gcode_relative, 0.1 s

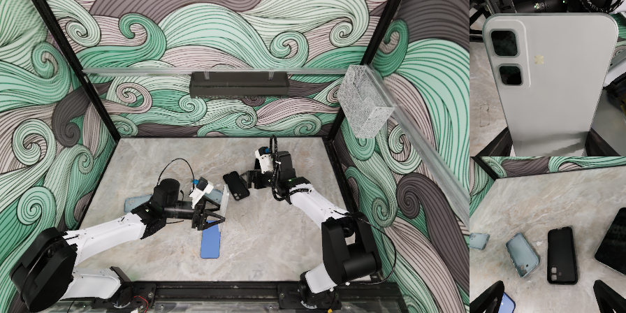R 383 -125 157, 56 58 -59, 42 -82 -40, 92. L 208 -11 191, 4 -96 -27, -83 -18 53, 71. Camera -133 -63 885, 65 0 -76, 0 -100 0

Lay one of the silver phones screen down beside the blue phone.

T1 G91 G1 X17.4 Y-8.6 Z-12.9 A-4.4 B3.9 C-5.1 S93.0
T2 G91 G1 X-3.3 Y-5.4 Z-8.5 A5.1 B5.2 C2.9 S58.5
